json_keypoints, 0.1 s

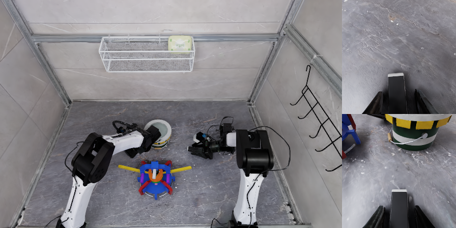R 389 -183 12, 17 85 -50, 98 -19 -1, 41. L 410 160 13, 41 57 -71, 81 -58 0, 44. Camera -120 -51 885, 65 -1 -76, -2 -100 0
{"right": {"points": [369.3, -285.0, 71.9, 359.2, -176.8, 12.5, 419.3, -188.7, 12.1]}, "left": {"points": [360.9, 92.0, 99.0, 435.6, 141.9, 13.3, 383.5, 179.0, 13.4]}}

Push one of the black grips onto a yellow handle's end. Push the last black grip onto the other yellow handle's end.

{"right": {"points": [369.2, -285.1, 70.2, 358.5, -177.4, 9.6, 419.8, -189.7, 9.2]}, "left": {"points": [360.9, 92.1, 98.8, 435.9, 142.1, 13.4, 383.5, 179.4, 13.4]}}
